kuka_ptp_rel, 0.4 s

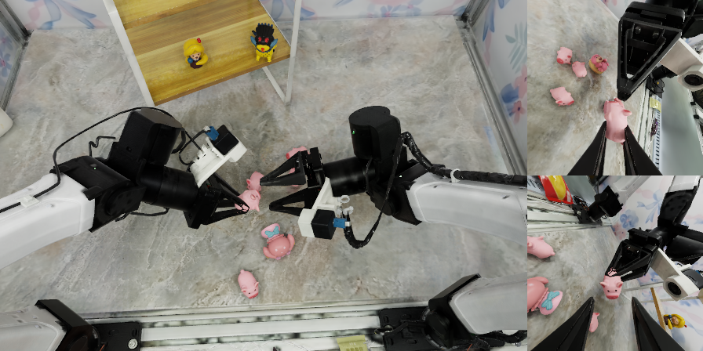R joints 27 84 30 22 -63 -90, 209 -29 133, -8 97 -24, 48 25 84, 49. L joints -35 78 42 -15 42 3, 198 26 123, -2 -82 -57, -81 -32 49, 22. Camera -41 -4 701, 45 -2 -89, -5 -100 0

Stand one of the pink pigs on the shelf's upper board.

R: PTP_REL {A1 4.34, A2 3.81, A3 0.20, A4 5.71, A5 3.16, A6 3.60}
R: GRIP(49.0)
L: PTP_REL {A1 0.00, A2 0.00, A3 0.00, A4 0.07, A5 -0.02, A6 0.00}
L: GRIP(18.9)
